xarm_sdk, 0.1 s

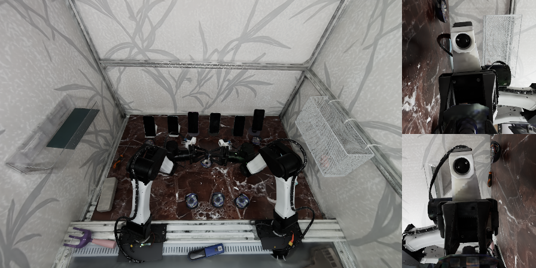R 334 -15 114, 15 99 0, -8 1 -100, 43. L 344 13 118, 11 -99 -1, 0 -1 100, 27. Camera -122 76 854, 63 -5 -78, -4 -100 3
right.set_servo_cartesian([334.5, -14.7, 113.7, -90.3, 4.6, -8.4])
right.set_gripper_position(384)
left.set_servo_cartesian([343.7, 13.1, 117.8, 90.7, 0.2, 6.2])
left.set_gripper_position(245)

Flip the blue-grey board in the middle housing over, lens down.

right.set_servo_cartesian([333.2, -25.5, 120.0, -92.6, 3.9, -8.8])
right.set_gripper_position(330)
left.set_servo_cartesian([345.7, 26.4, 124.6, 91.4, -3.2, 6.8])
left.set_gripper_position(275)
